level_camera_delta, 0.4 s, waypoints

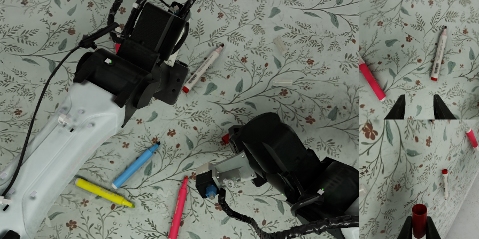R 105 670 152, -32 79 52, -44 -61 66, 15. L -23 650 265, 21 89 41, 90 0 -44, 36. Camera 750, 0 97 26, 100 0 0

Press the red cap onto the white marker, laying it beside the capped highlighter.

R472468494524462524485 L536501500507523495500
